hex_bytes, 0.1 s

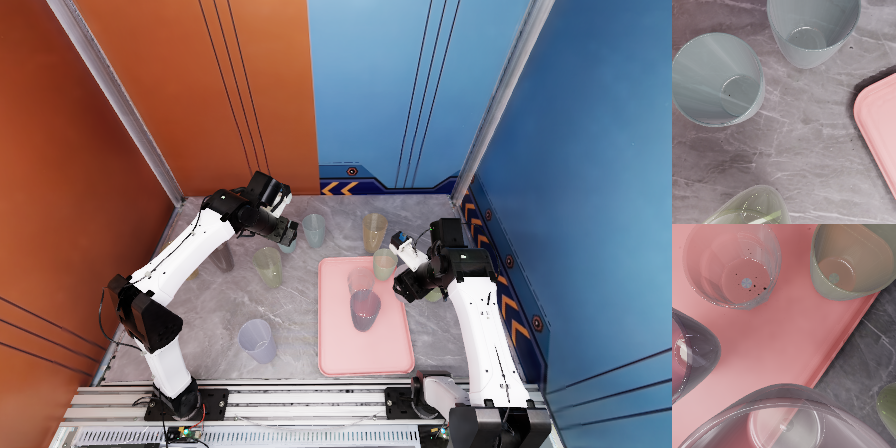R 177 659 366, -26 89 37, 80 -2 60, 76. L -168 644 517, 18 87 45, 91 2 -41, 93. Camera 880, -1 77 64, 100 1 0

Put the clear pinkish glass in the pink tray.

7FC7D87FE80180B7E659787774083A80F80D7C9000
